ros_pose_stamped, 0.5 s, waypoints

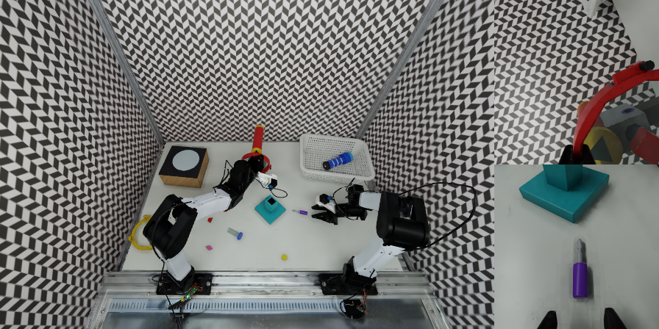R 275 -232 37, 19 81 -56, 97 -24 -1, 37. L 434 12 225, 87 -48 -14, 5 37 -93, 7. Camera -118 68 881, 62 0 -79, 0 -100 0
right_pose: {position: {x: 0.2753, y: -0.2316, z: 0.0367}, orientation: {x: -0.697, y: -0.542, z: -0.366, w: 0.294}}
right_gripper: {position: 0.0373}
left_pose: {position: {x: 0.4339, y: 0.0124, z: 0.2249}, orientation: {x: -0.264, y: 0.707, z: -0.498, w: 0.427}}
left_gripper: {position: 0.0072}

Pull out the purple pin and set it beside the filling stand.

right_pose: {position: {x: 0.2756, y: -0.2325, z: 0.0415}, orientation: {x: -0.694, y: -0.543, z: -0.369, w: 0.294}}
right_gripper: {position: 0.0385}
left_pose: {position: {x: 0.4339, y: 0.0122, z: 0.2250}, orientation: {x: -0.264, y: 0.707, z: -0.498, w: 0.427}}
left_gripper: {position: 0.0000}
